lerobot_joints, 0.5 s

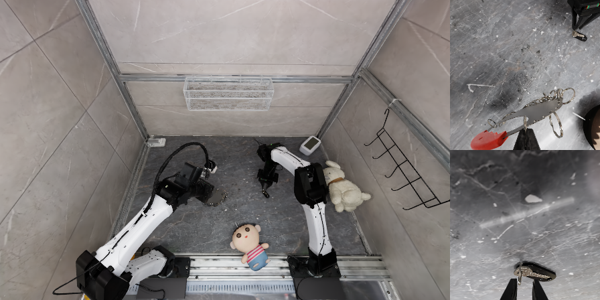R joints 19 135 108 -78 -8 37, 360 -150 32, -28 6 -96, -31 -95 4, 14. L joints -30 66 60 -47 7 0, 257 131 216, 45 -41 -79, -57 -82 11, 2. Camera -96 75 905, 63 -1 -78, 0 -100 1
{"right_j1.pos": 19.5, "right_j2.pos": 134.8, "right_j3.pos": 107.7, "right_j4.pos": -77.7, "right_j5.pos": -7.9, "right_j6.pos": 36.6, "right_grip.pos": 15, "left_j1.pos": -29.8, "left_j2.pos": 66.3, "left_j3.pos": 59.6, "left_j4.pos": -46.6, "left_j5.pos": 7.3, "left_j6.pos": 0.2, "left_grip.pos": 2}

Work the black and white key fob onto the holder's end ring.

{"right_j1.pos": 19.8, "right_j2.pos": 134.6, "right_j3.pos": 106.2, "right_j4.pos": -75.5, "right_j5.pos": -8.0, "right_j6.pos": 37.0, "right_grip.pos": 15, "left_j1.pos": -29.8, "left_j2.pos": 66.3, "left_j3.pos": 59.6, "left_j4.pos": -46.6, "left_j5.pos": 7.3, "left_j6.pos": 0.2, "left_grip.pos": 0}
